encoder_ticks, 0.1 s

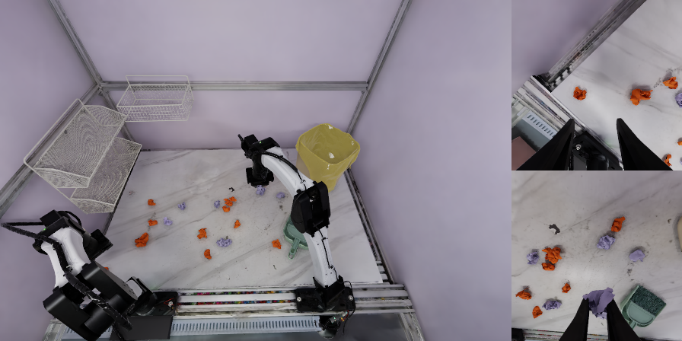R joints 29 127 124 -80 2 22, 402 -85 147, 12 2 -99, 11 -99 -1, 19. L joints 50 66 50 -62 0 1, 141 470 120, 13 15 -98, 74 -67 0, 52. Camera -130 -48 897, 63 -3 -78, -3 -100 2
2374,3492,3453,1138,2066,2297,19,2613,2803,2613,1343,2043,2058,52

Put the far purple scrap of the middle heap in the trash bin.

2307,3411,3501,1098,2097,2234,16,2613,2803,2613,1343,2043,2058,52
